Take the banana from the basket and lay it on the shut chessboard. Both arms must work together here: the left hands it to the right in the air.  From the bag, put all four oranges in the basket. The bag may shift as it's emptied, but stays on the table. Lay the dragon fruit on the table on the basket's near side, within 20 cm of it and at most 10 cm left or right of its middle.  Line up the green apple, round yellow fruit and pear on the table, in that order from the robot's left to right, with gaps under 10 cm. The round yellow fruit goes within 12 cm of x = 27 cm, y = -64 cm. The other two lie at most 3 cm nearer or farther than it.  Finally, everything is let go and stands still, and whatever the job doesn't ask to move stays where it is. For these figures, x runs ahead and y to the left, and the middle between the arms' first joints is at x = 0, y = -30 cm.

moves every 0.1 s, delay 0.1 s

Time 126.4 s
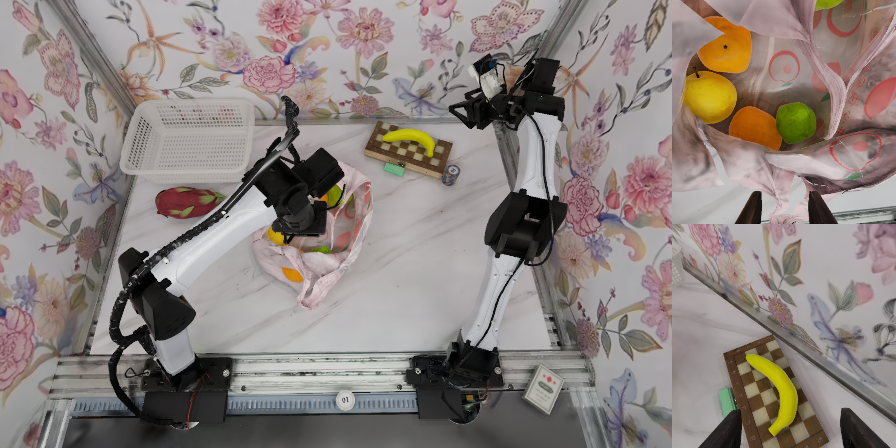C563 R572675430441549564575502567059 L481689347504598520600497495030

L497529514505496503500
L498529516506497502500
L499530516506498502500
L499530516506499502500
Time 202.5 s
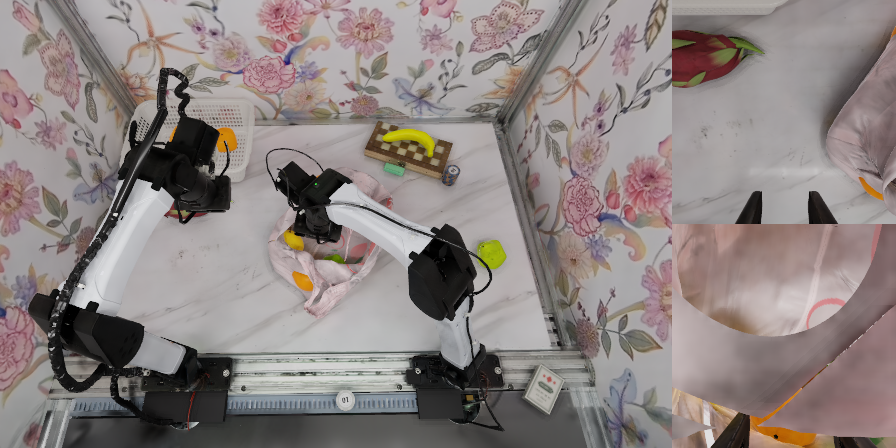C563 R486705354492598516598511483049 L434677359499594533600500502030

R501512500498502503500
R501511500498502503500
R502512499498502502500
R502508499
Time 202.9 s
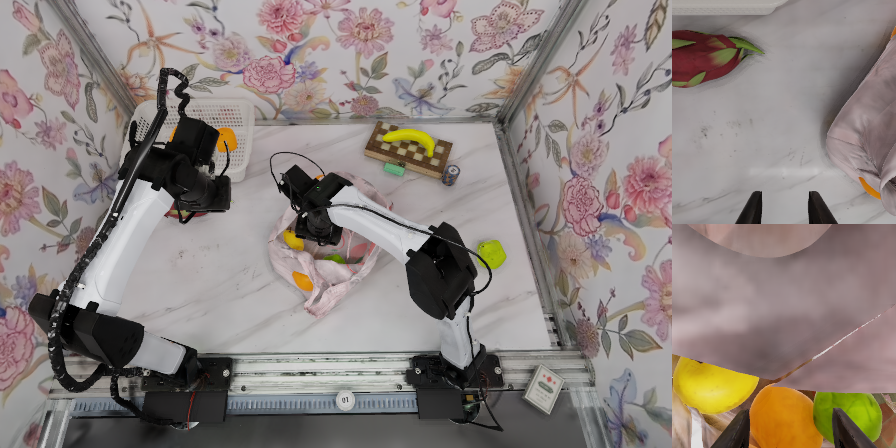C563 R485710354489598514597514482049 L434677359499594533600500502030

R502505499
R503503498
R504503498
R505503497
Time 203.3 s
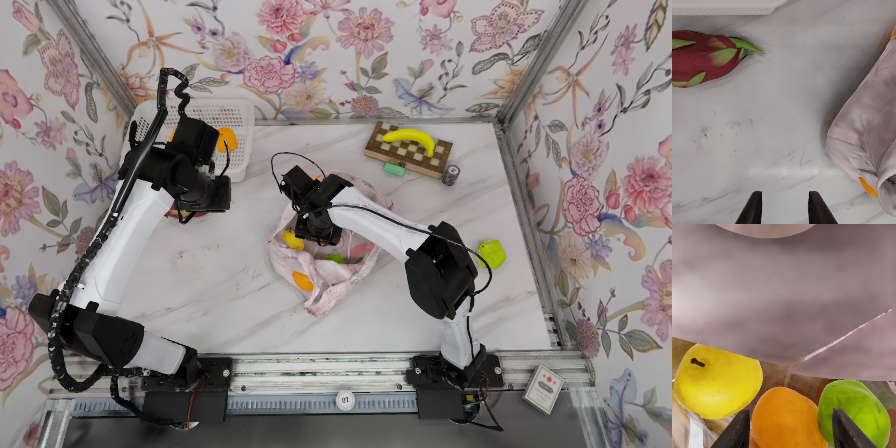C563 R485711354487598514597515482049 L434677359499594533600500502030

R504501498
R503500499
R502499499
R502499499
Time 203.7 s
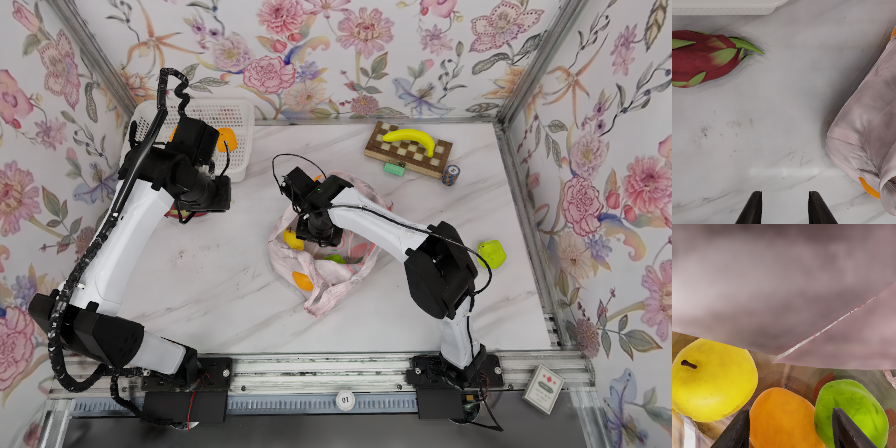C563 R485711354488598513597515481049 L434677359499594533600500502030

R502499499
R502499499
R502498499
R501498499
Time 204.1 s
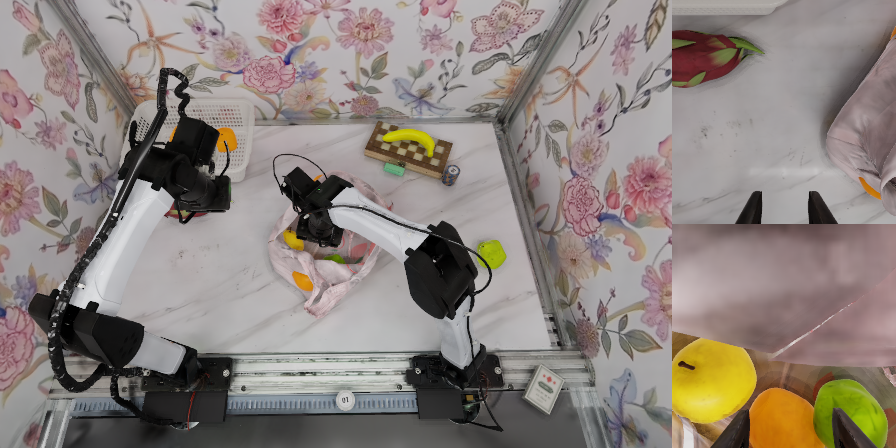C563 R486712354488598513597514480049 L434677359499594533600500502030

R500498499
hold
hold
hold
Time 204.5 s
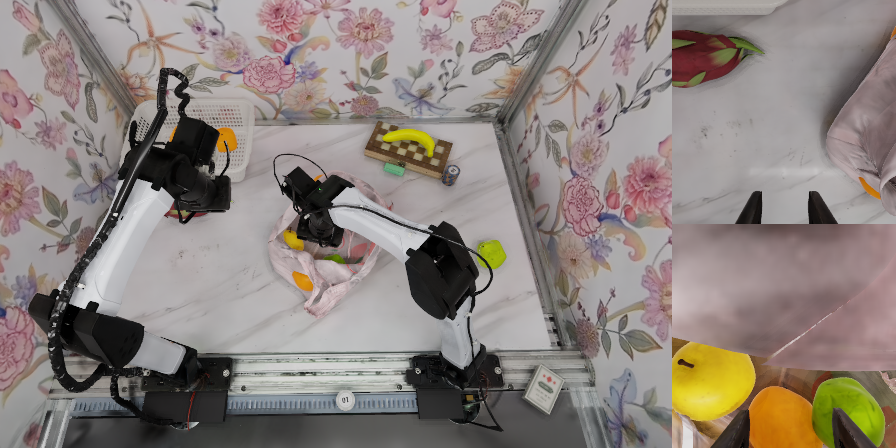C563 R486711354488598513597514480049 L434677359499594533600500502030

hold
R494503501498498508540
R488506501496496516540
R482508503495494523520
R474506507495492527500
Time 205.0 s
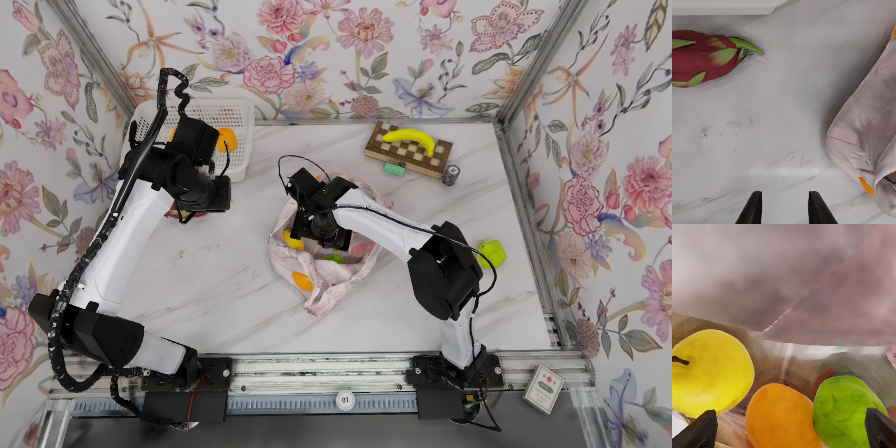C563 R486714353480598508595521479089 L434677359499594533600500502030

R464505509495489528500
R457505509495487529500
R454510508494486526500
R457520506493486522500
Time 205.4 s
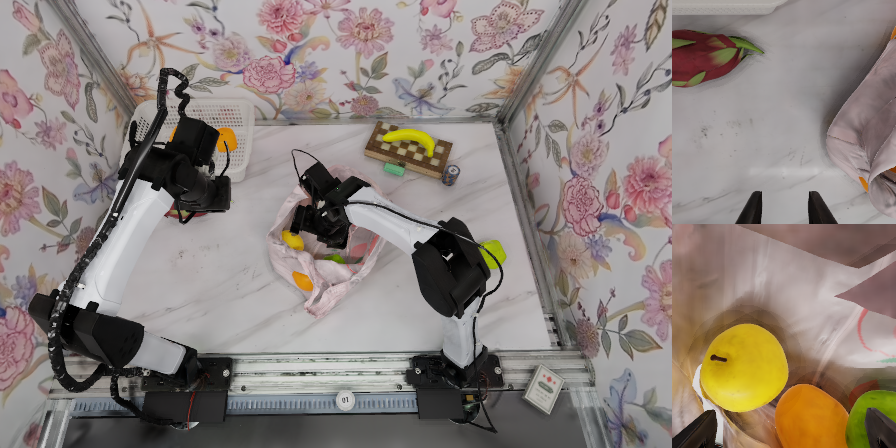C563 R480713355458591502589541483089 L434677359499594533600500502030

R466522504494488515500
R470518505497491512500
R473510506500494510500
R475511507501495508500
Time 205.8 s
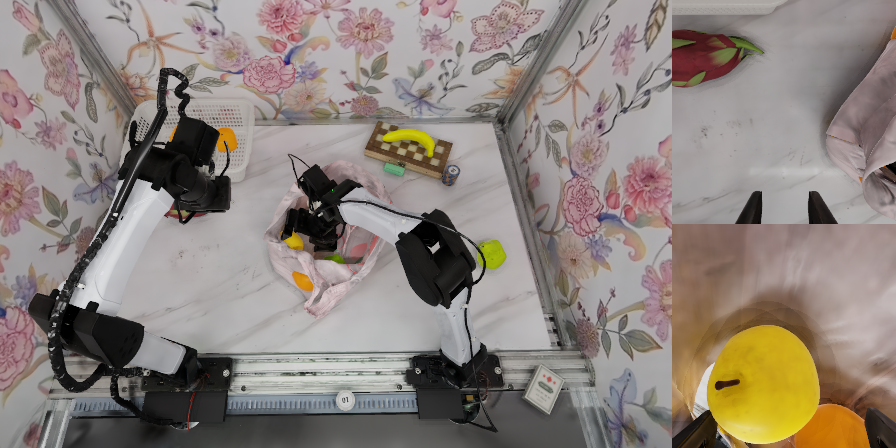C563 R472719355447584492585552486089 L434677359499594533600500502030

R480512506500496506500
R483513505500497504500
R483512504501497504500
R483513503501497504500
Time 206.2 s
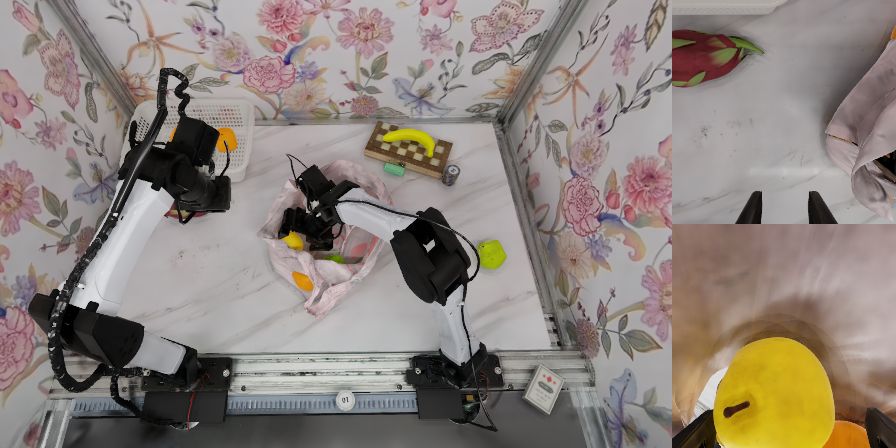C563 R470721356445583492583553487089 L434677359499594533600500502030

R482514502501497503500
R482516501500497503500
R484516501499498502500
R486513502500498502500
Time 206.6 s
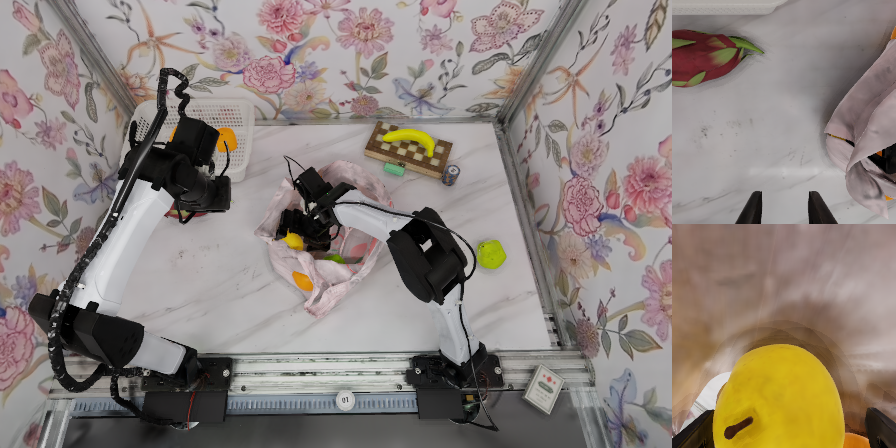C563 R468723356445583492583554488089 L434677359499594533600500502030

R487510502
R488509502500498502500
R489509502
R489509502
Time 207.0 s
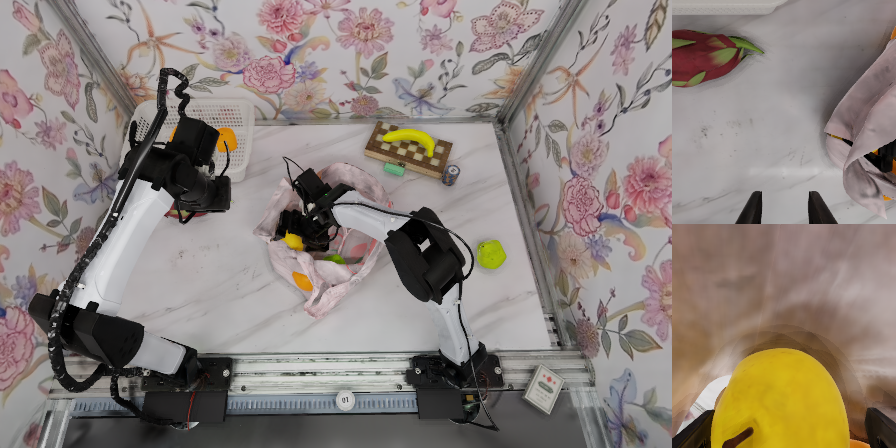C563 R467724356444583492583555488089 L434677359499594533600500502030

R491508501
R494505500
R497501500
hold
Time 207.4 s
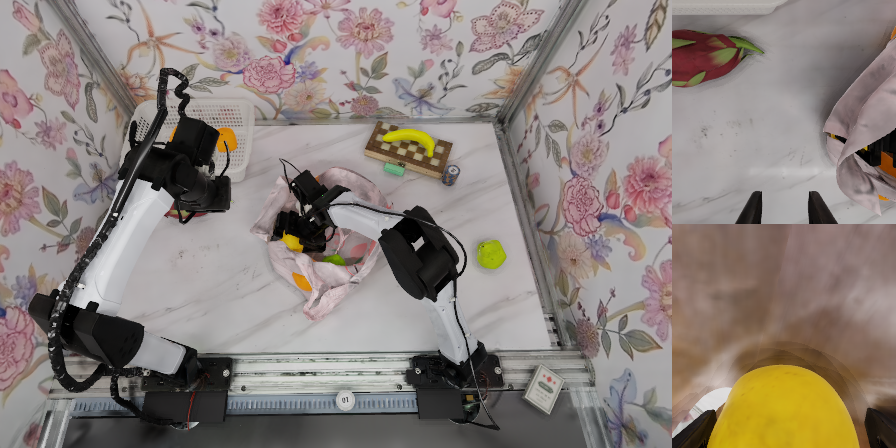C563 R465726356444582491583555489089 L434677359499594533600500502030

hold
hold
hold
hold
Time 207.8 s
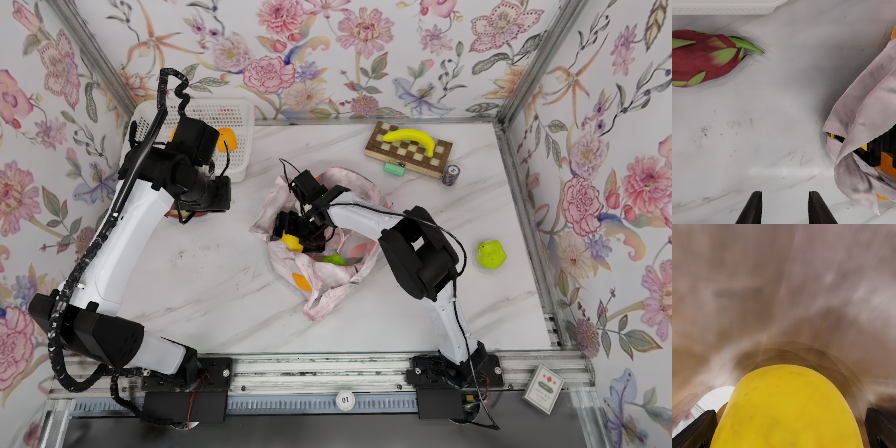C563 R465726356443582491582556489089 L434677359499594533600500502030

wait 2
R500500500500500500495
R500500500500500500495
R500500500500500500492
R501501500500500500492
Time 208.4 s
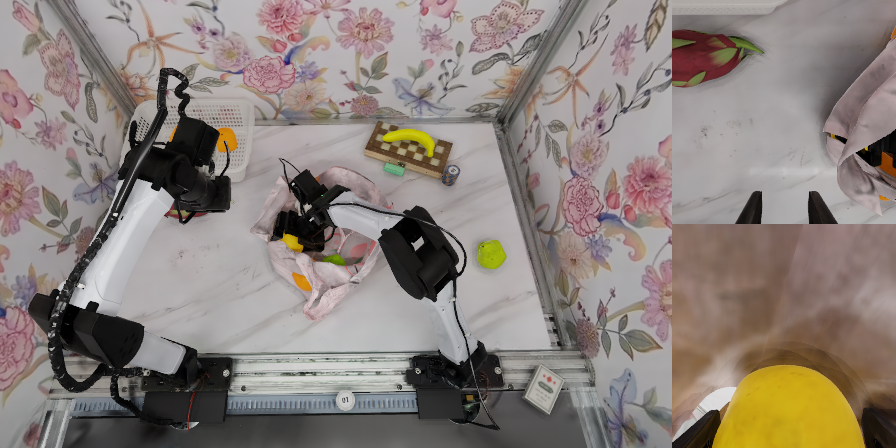C563 R465726357443582491582556489082 L434677359499594533600500502030

R501501499500500500492
R501501499499500500492
R501501499499500500492
R502501499499500499492
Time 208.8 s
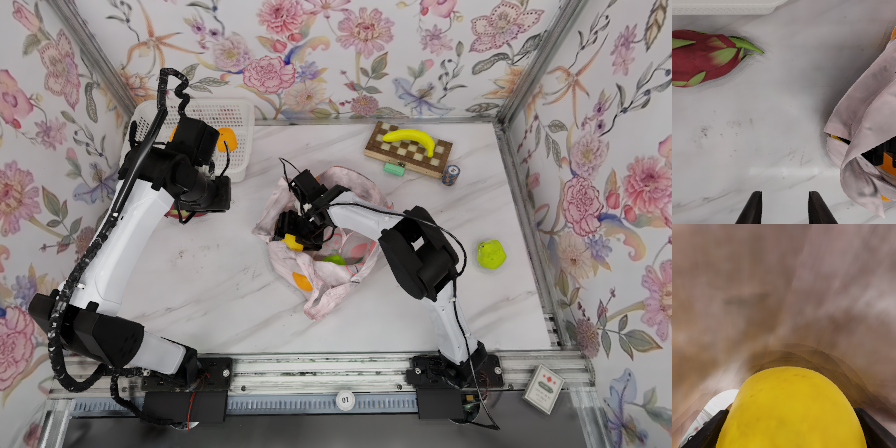C563 R464725357442581491582557490070 L434677359499594533600500502030

R502501499499500499492
R502501499499500499492
R502502499499500499492
R502501499500500499492
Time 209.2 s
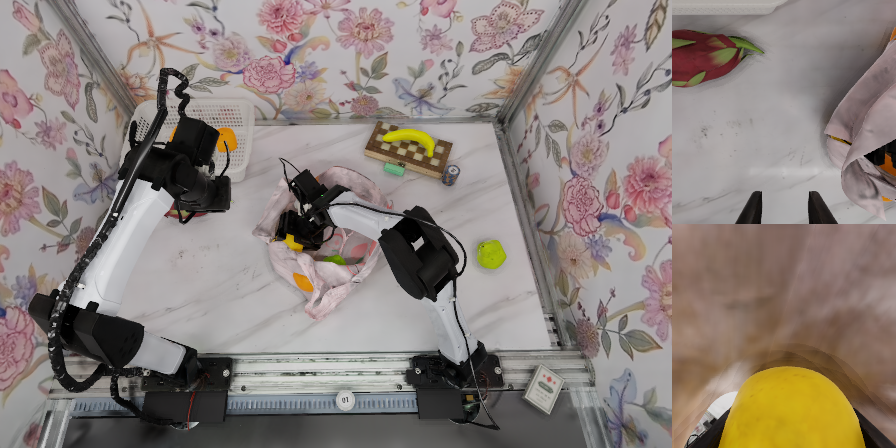C563 R464725357443581491582557489064 L434677359499594533600500502030

R502501499500500499495
R502501500500500499495
R501501500500500499506
hold
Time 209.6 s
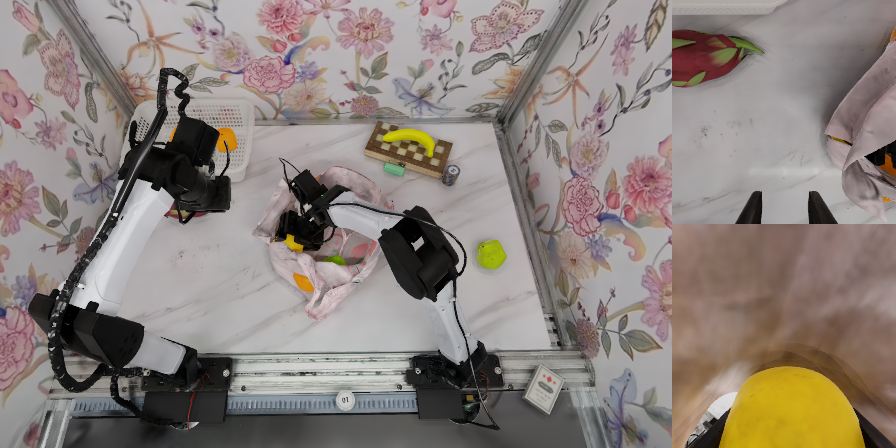C563 R465725356443581490582556489064 L434677359499594533600500502030

hold
hold
hold
R507487501
R514474502501501499500
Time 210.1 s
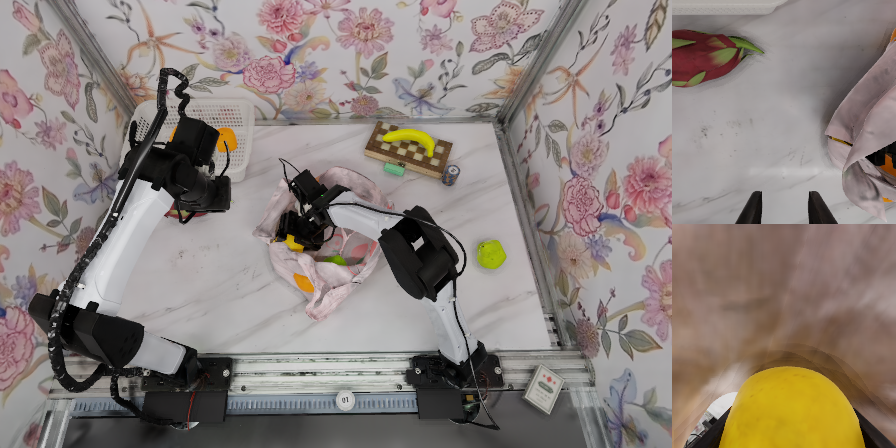C563 R465726356443582490582556489064 L434677359499594533600500502030

R519462502502502498500
R526459500505505493500
R531458501510509489500
R533462501513512485500
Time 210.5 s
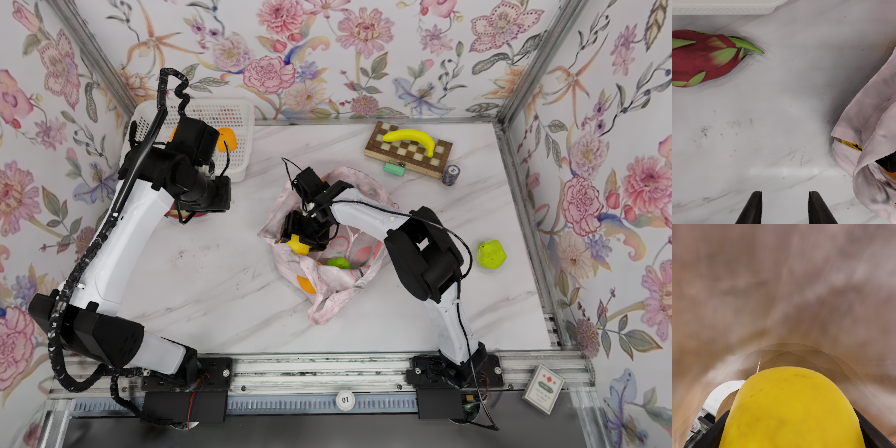C563 R471720355450586491586549488064 L434677359499594533600500502030

R536471498513514482500
R538479495512514479500
R537483492511512476500
R534476493511509475500
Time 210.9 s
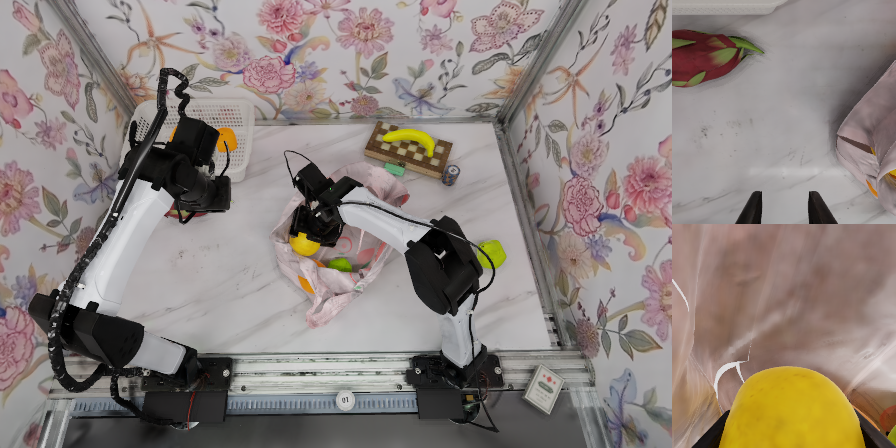C563 R480714354467594505593534484064 L434677359499594533600500502030

R532467495512507474500
R525451498514506480500
R521445497515505485500
R521444494514505487500
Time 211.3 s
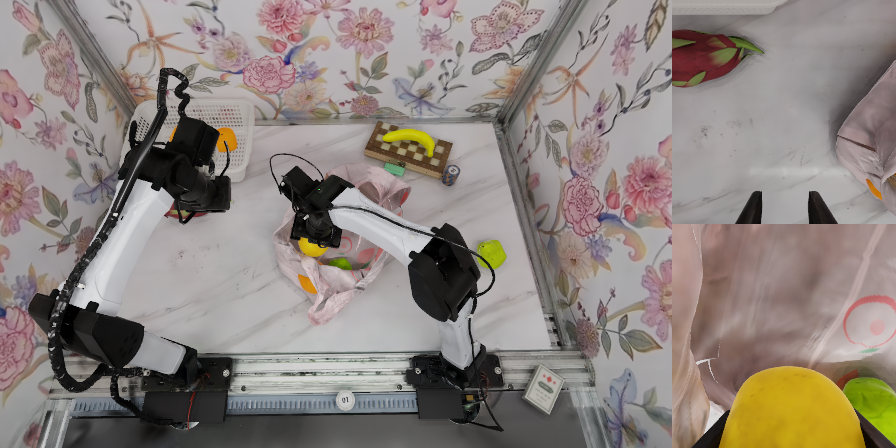C563 R484707352486598514597516485064 L434677359499594533600500502030

R519455496511505492500
R516451497510505497500
R515448497509505501500
R511440497509504503500
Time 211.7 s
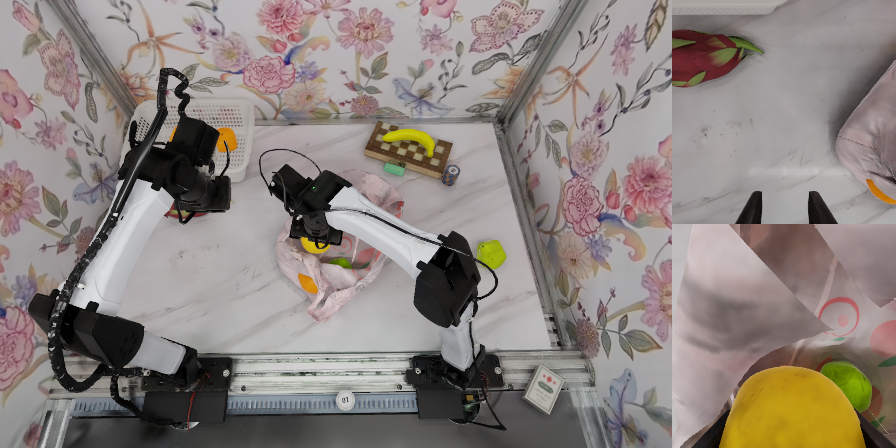C563 R487696351495598521598508484064 L434677359499594533600500502030

R508447497509504504500
R509446495508504505500
R512447493507504506500
R512442493507504507500
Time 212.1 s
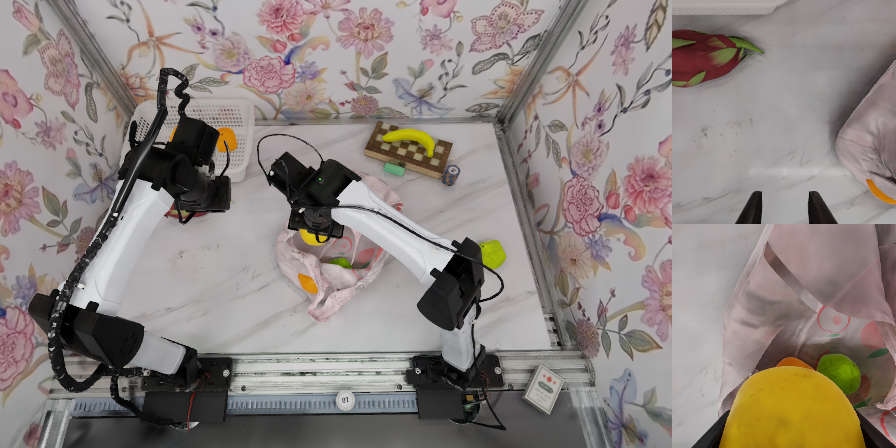C563 R487684350492596526598513484064 L434677359499594533600500502030

R511450494506504506500
R522458495506510508500 L510500497
R534467495505516509500 L521499494499502500500
R543475496505520510500 L530499492499503499500
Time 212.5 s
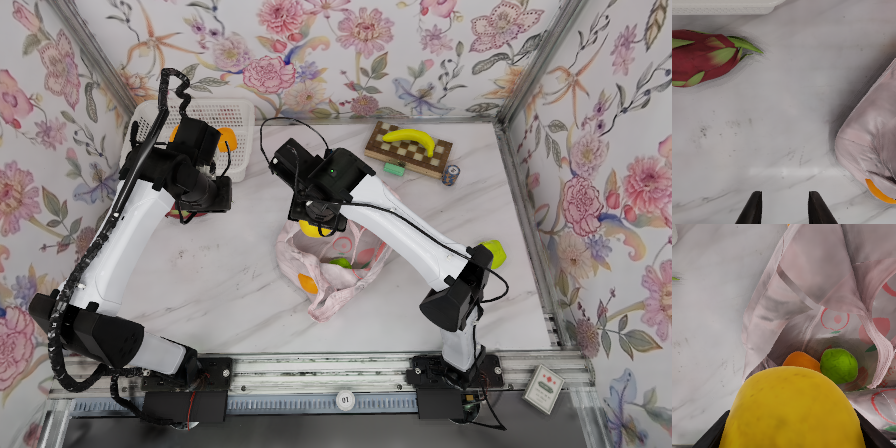C563 R489674348488595529596519480064 L437677358500594533600500500030

R545479501506523511500 L531498493
R543484505507525512500 L530500494499500499500
R539487507508525512500 L529502494498500500500
R537489509508526512500 L529502493498500500500
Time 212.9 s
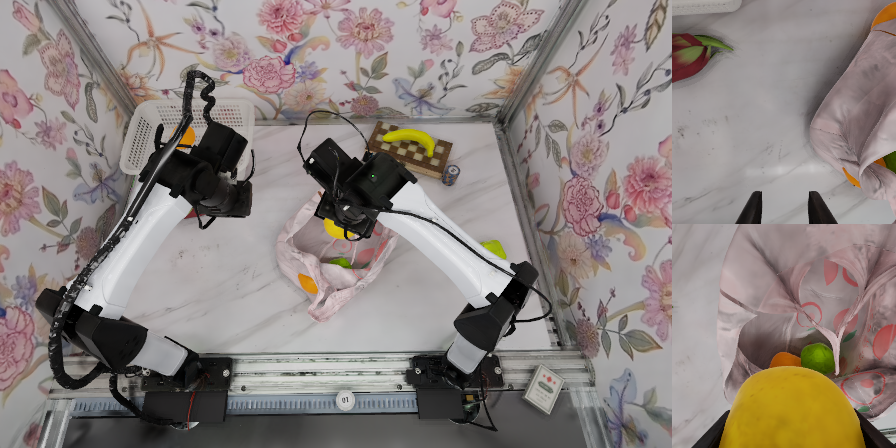C563 R502671347487594532590524463064 L447676355503594533600498495030

R538488509509526512500 L529501494499500500500
R539487509509527512500 L529501494499500500500
R540487508509527512500 L529501494
R540487508509527512500 L529501494498499500500
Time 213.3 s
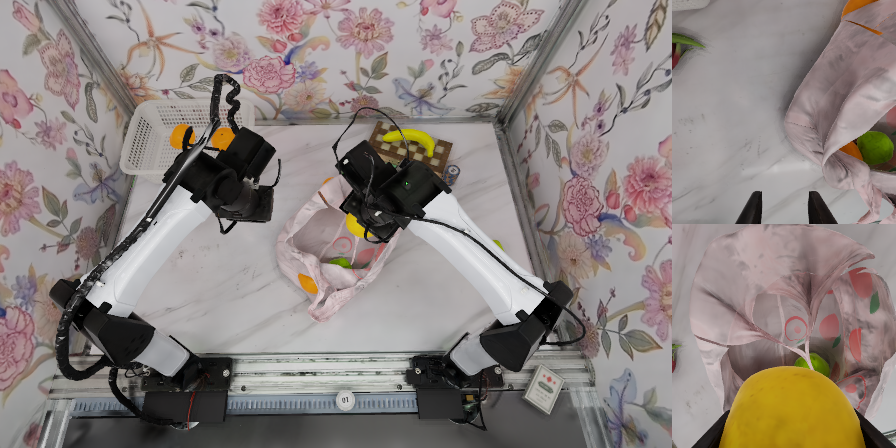C563 R515671348488592538574533442064 L460675352506594532600497491030

R540489508509526512500 L529502494498500500500
R540490508509526511500 L529502494
R540490507509526511500 L529502493499500501500
R539490506508526511500 L529502493499500501500
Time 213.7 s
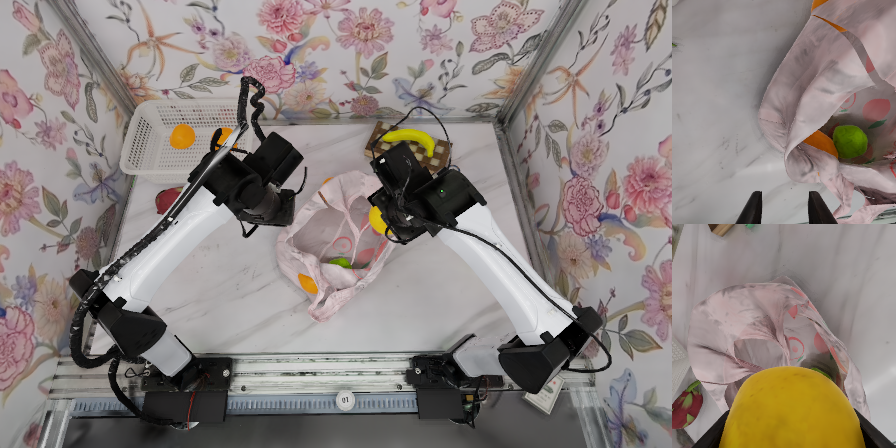C563 R527670349490590543555541427064 L471674350508595532599495487030

R540491506508526511500 L529502493499500501500
R540492505508525510500 L528503494498500501500
R539495504508524510500 L528503494498500501500
R537498503508523510500 L528504493498500501500
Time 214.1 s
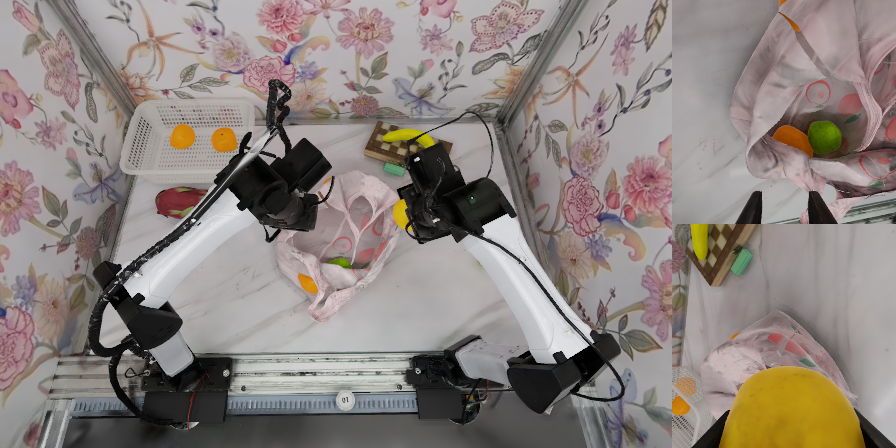C563 R540670350495588548532547418064 L481674347511594531599494484030

R536501503508523511500 L528504492498500501500
R534505502508521511500 L518504495
R532508502508520511500 L507505499499499502500
R528512501508518510500 L498506501499498503500
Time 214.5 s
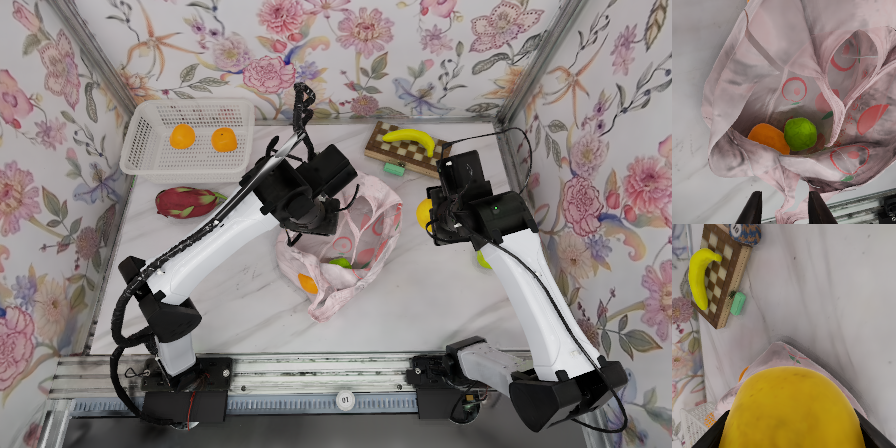C563 R552674350500587550509550414064 L490673344513595530598493482030

R525514502508517509500 L497505502499498503500
R522520502508516508500 L497505502499498503500
R522525502509515508500 L497505503499498503500
R522528501509515508500 L499505502
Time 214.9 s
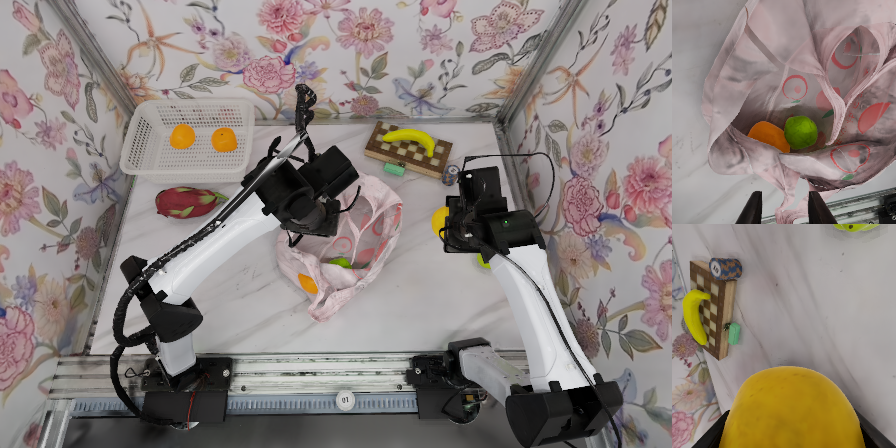C563 R560684348503587550492550414064 L489674344511595530598494483030

R516517503510512507500 L499503502
R513513506511510506500
R513514507511510505500
R514521506510510505500
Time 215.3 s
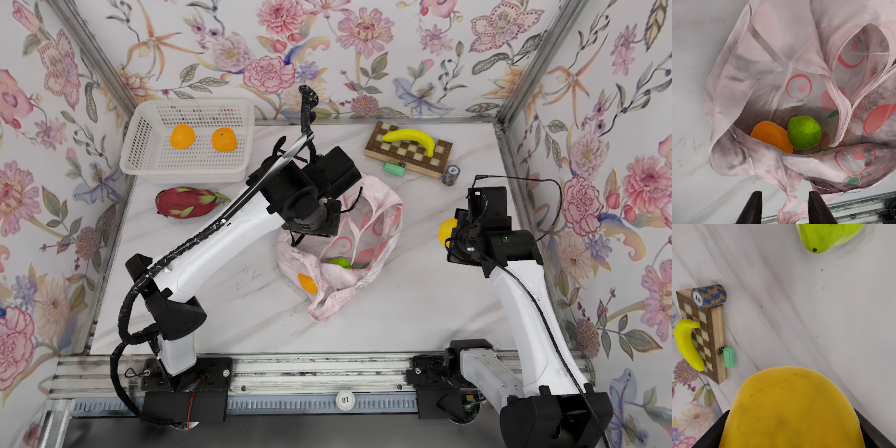C563 R566693347504586551480551416064 L489675345509595529598495483030

R513524506509509504500
R509524509509507503500
R507524512509506502500
R505524514510504502500
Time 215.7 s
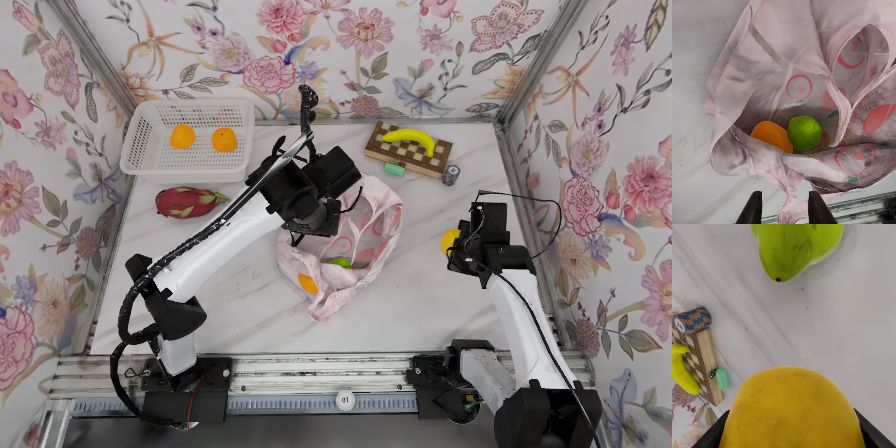C563 R569705346506586550473550418064 L489675345509595529598495483030

R504526515509503501500
R503527515509503501500
R502524516509502501500
R503513515509502501500
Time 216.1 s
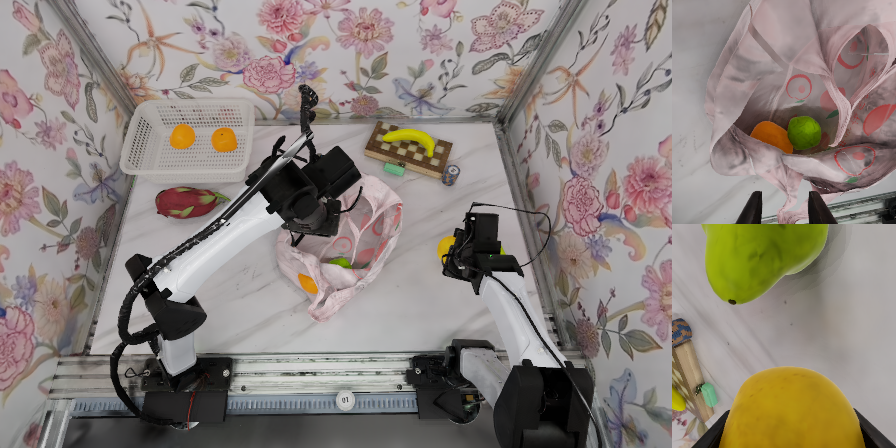C563 R569717347505586550472549418064 L489675345509595529598495483030

R503508515510502501500
R503506514510502500500
R503509511508502500500
R502509509506502500500
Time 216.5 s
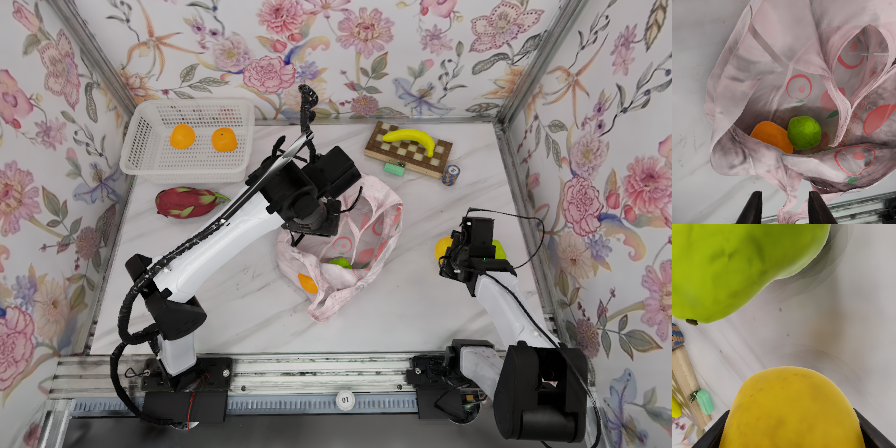C563 R569722349505585552471551419064 L489675345509595529598495483030

R502503509507502500500
R502501508507502500500
R503502507506502500500
R503504506505502500500
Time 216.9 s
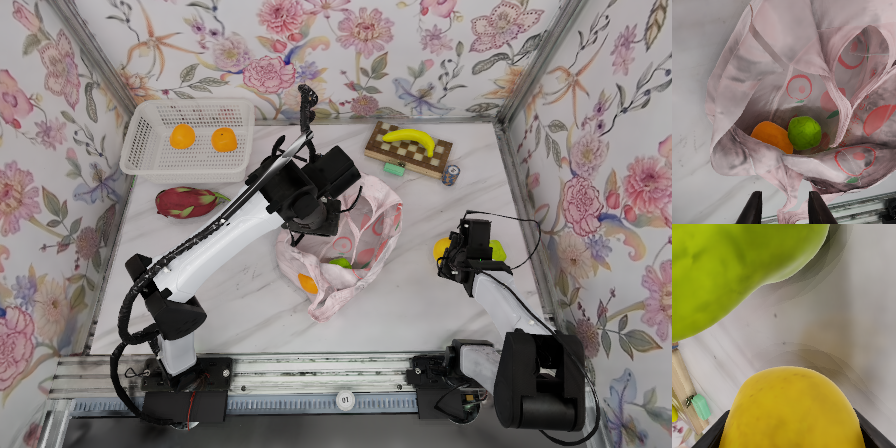C563 R569724350505584554471553420064 L489675345509595529599495483030

R502506505505502500500
R502504505505502500500
R502501504505502500500
R502499503505502500500
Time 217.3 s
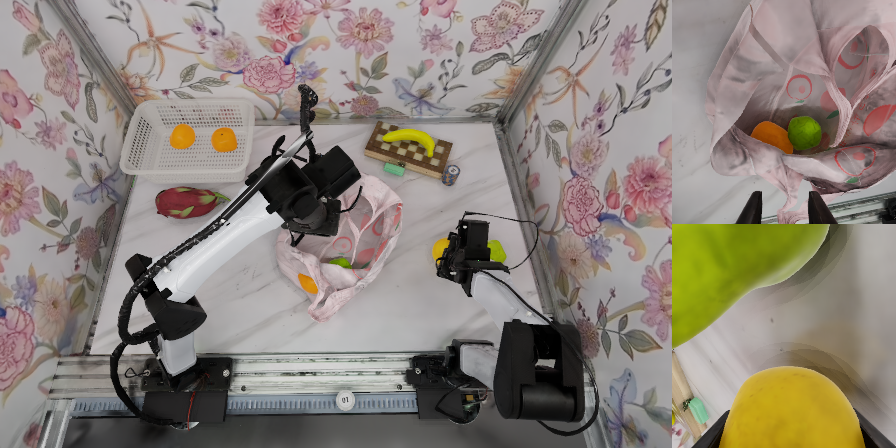C563 R569726352505584554472553420064 L489675345509595529599495483030

R502499501504502500520
R502499500504502500520
R502499500503502500512
R502498501503502500500
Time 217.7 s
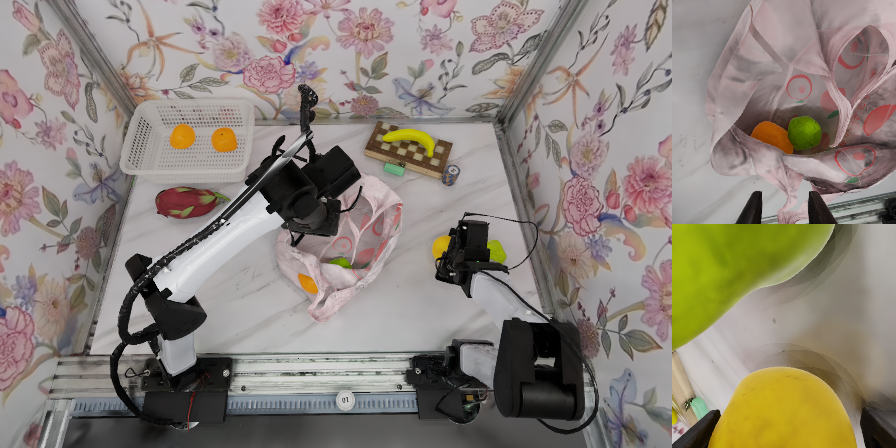C563 R569727352505583555471554421083 L489675345509595529599495483030

R502497500
R502498500
R502498500
R502499501
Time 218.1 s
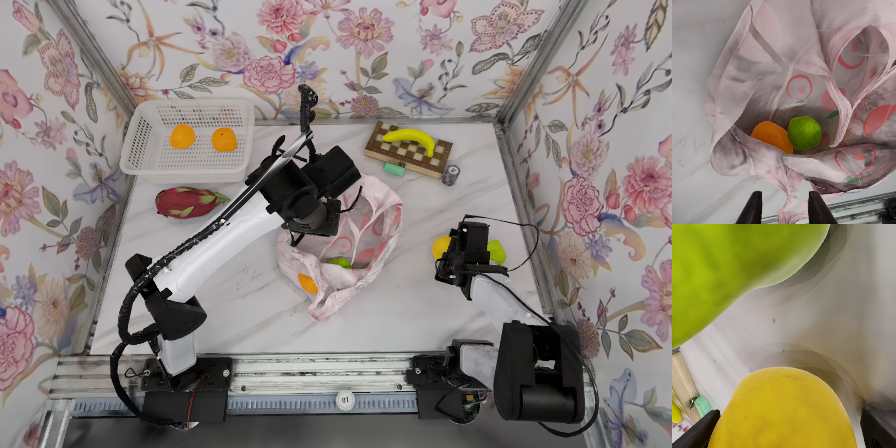C563 R569727351505582557470556422084 L489675345509595529599495483030

R502499501
R502499501
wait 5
R499487492 L506505497500502500500
R498474484 L512510494500503500500
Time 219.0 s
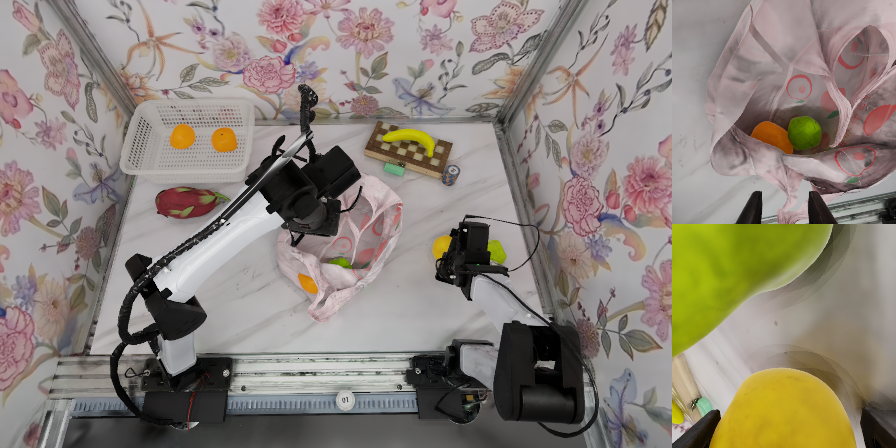C563 R570726351506582557470556423084 L489675345509595529599495483030

R497471481 L515512493500504500500
R497468480 L513521493499504501500
R497469480495500501500 L510529494498503502500
R497472481494500501500 L507528496498502502500
